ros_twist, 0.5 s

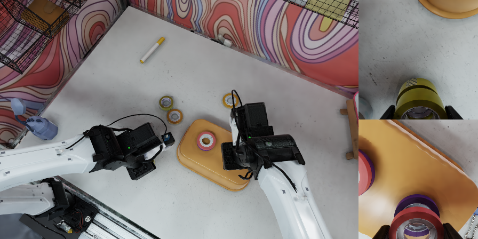R 339 -74 105, 16 11 -98, 55 -83 0, 52. L 218 152 39, 18 -13 -98, -56 -83 1, 46. Camera 142 -12 742, 32 18 -93, 47 -88 -1

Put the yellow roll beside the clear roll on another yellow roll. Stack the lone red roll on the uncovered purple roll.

right_twist: {linear: {x: -0.005, y: -0.003, z: -0.020}, angular: {x: 0.00, y: 0.01, z: 0.00}}
right_gripper: {position: 0.045}
left_twist: {linear: {x: -0.007, y: 0.007, z: -0.007}, angular: {x: 0.02, y: 0.03, z: -0.02}}
left_gripper: {position: 0.061}
